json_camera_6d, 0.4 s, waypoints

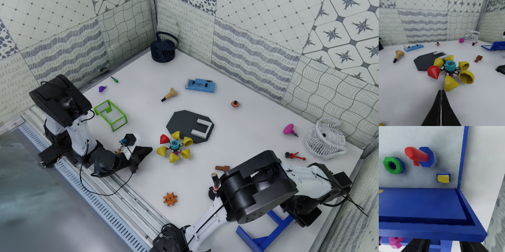R 326 286 823, 0 61 79, 63 62 -47, 39. L -147 88 944, 82 -31 48, 55 66 -51, 0. Camera 856, 0 -62 -79
{"right": {"position": [0.326, 0.286, 0.823], "rotation": [0.780, -0.495, 0.383, 0.626, 0.621, -0.472], "gripper": 0.039}, "left": {"position": [-0.147, 0.088, 0.944], "rotation": [0.163, -0.683, -0.712, 0.546, 0.664, -0.511], "gripper": 0.000}}

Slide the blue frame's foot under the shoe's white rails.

{"right": {"position": [0.326, 0.286, 0.822], "rotation": [0.777, -0.503, 0.378, 0.629, 0.615, -0.475], "gripper": 0.034}, "left": {"position": [-0.148, 0.088, 0.943], "rotation": [0.167, -0.679, -0.715, 0.546, 0.668, -0.507], "gripper": 0.000}}
